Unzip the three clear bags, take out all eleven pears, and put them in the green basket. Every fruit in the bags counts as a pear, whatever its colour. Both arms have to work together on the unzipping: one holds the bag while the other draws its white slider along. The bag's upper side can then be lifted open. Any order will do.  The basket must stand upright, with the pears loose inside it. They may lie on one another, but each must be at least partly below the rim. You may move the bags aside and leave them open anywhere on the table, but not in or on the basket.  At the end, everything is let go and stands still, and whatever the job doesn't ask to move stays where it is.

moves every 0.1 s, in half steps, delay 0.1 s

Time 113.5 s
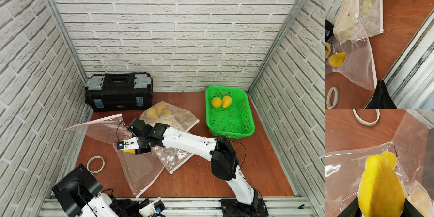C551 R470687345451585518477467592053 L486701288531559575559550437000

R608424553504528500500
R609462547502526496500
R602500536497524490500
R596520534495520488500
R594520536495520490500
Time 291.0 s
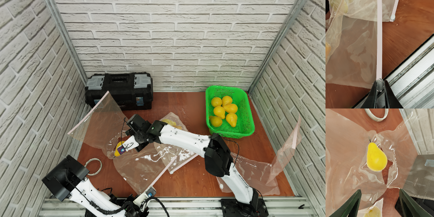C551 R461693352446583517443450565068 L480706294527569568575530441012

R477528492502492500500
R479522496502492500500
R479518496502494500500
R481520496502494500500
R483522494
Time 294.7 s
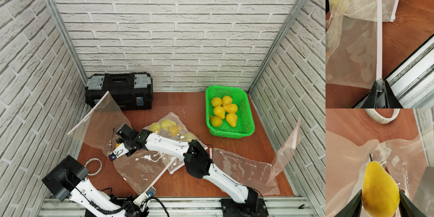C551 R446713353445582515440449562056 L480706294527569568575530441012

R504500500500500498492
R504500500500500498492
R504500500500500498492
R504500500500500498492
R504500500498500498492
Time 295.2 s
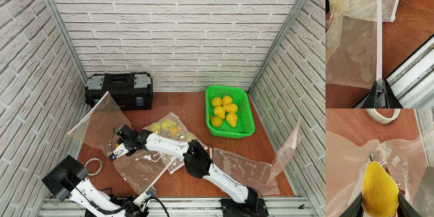C551 R446712353445582515440449562048 L480706294527568568575530441012

R504502500498500498492
R504502500498500498495
R504502498500500498495
R515460488500500498506
R526418477
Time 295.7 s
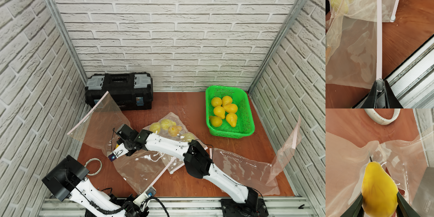C551 R446712353445582515440449562047 L480706294527568568575530441012

R537376470
R538338464
R517352474503500510500
R498378482505500514500
R487412491506500516500
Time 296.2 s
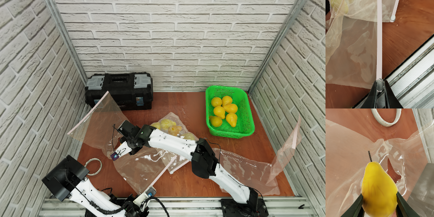C551 R454699348452587513437455564046 L480706294527568568575530441012

R484434498506500516500
R484440498506500516500
R480438500506500517500
R480438500506500517500
R482444500506498516500
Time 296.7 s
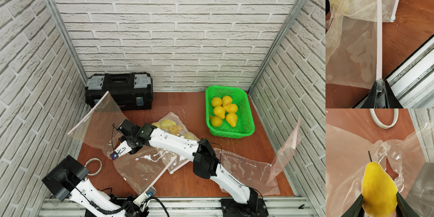C551 R454697348451586513438455564046 L480706294527568568575530441012

R484454502505498514500
R488474503503498508500
R492492503
R496504500
R502516498
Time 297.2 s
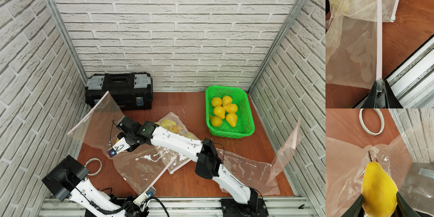C551 R452688348445582516441448562046 L480706294527568568575530441012

R504522498
R504522498
R504522498
R504522500
R504520500
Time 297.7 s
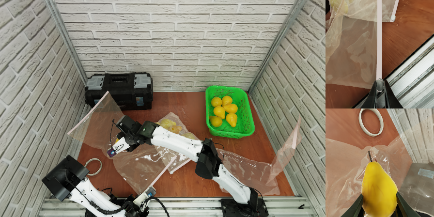C551 R452689348445582515441449562046 L480706294527568568575530441012

R504520500
R504520500
R504518500
R502514502
R502508502
hold
R500496502
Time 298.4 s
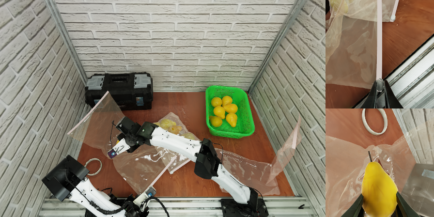C551 R452692348447583514439451562046 L480706294527569568575530441012

R500494502
R500492502
R498494502
R498494500
R498494500
R498494500
R500494502
R523480492500508504500
R548466481496516504500
R568448473495522507500
R562408479500528516500
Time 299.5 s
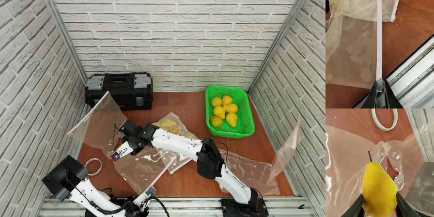C551 R460696344453587512439458567046 L480706294527569568575530441012

R556394482502530522500
R558406480502530520500
R567430483497532514500
R573446488495534513500
R578454496495536511500
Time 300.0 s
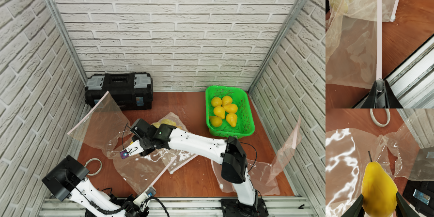C551 R472683340449584518452455575046 L480706294527569568575530441012

R583458505493542513500
R584458515493548515500
R587466527492552515500
R590472535492554515500
R588478537491552513500
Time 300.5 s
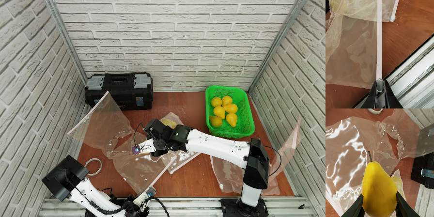C551 R490679339452584524475460588046 L480706294527569568575530441012

R588482537491550513500
R588482535493550513500
R590486535493550511500
R590486533493550511500
R590488533491548511500
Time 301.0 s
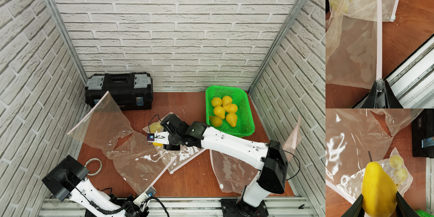C551 R506677346456584532504466594046 L480706294527569568575530441012

R596490530491548509500
R597492528489548509500
R597494524489548507500
R597496522489546507500
R595498520487546507500
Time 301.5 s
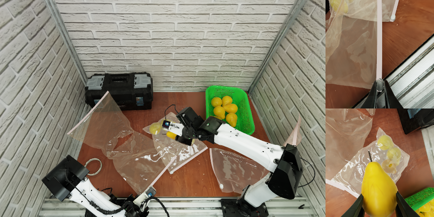C551 R522676354462584539533473590046 L480706294527569568575530441012

R596500518487546507500
R594500518487546507500
R594500514487544507500
R592500515487542507500
R592500513487542509500
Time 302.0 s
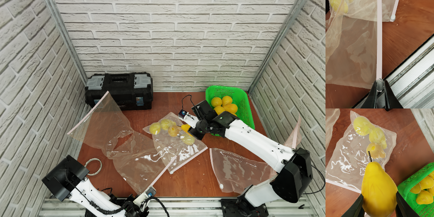C551 R540676361471586543559481578046 L480706294527569568575530441012

R590500513487542509500
R590500511487542509500
R588500511487542507500
R586498511487542507500
R584494515487542509500
